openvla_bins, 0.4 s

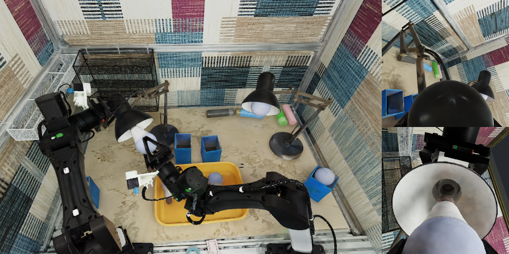R -136 54 667, -62 -77 15, 25 -38 -89, 64. L -228 -66 686, 66 -45 60, 45 -40 -80, 62. Camera 886, 0 -65 -76

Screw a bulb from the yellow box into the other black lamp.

127 129 127 128 128 127 162 130 129 128 127 129 129 112
